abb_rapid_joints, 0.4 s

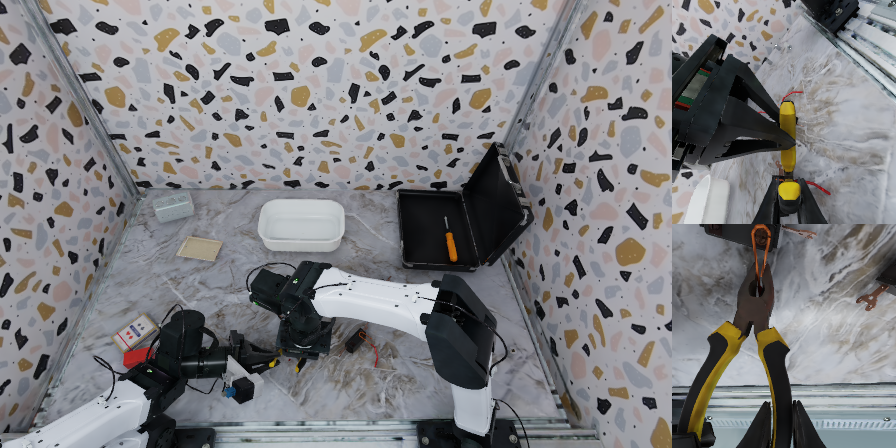R joints 63 109 88 -68 -7 70, 146 26 106, -10 6 -99, -12 -99 -5, 14. L joints -27 48 6 11 50 76, 137 87 115, 15 -93 -32, -66 15 -74, 14. Camera -145 -12 855, 66 -4 -75, -3 -100 3
T_ROB_R: MoveAbsJ [63.1,109.2,88.2,-68.2,-6.8,69.8], vmax, fine, tool0;
T_ROB_R: g_MoveTo 13.8;
T_ROB_L: MoveAbsJ [-27.1,47.8,6.1,10.6,50.2,76.1], vmax, fine, tool0;
T_ROB_L: g_MoveTo 14.0;

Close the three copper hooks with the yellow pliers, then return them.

T_ROB_R: MoveAbsJ [63.2,111.0,90.7,-69.4,-6.2,72.9], vmax, fine, tool0;
T_ROB_R: g_MoveTo 0.0;
T_ROB_L: MoveAbsJ [-29.9,46.5,6.3,10.6,44.8,74.7], vmax, fine, tool0;
T_ROB_L: g_MoveTo 0.0;
